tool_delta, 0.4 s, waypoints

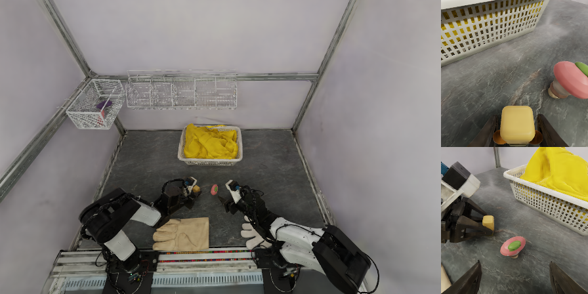R 34 771 359, -66 33 67, 72 2 69, 72. L -115 846 404, 55 46 70, 79 -3 -61, 43. Camera 879, 1 77 63, 100 -1 0

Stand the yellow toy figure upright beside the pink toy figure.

R500500500500500500501 L503502501499504501457
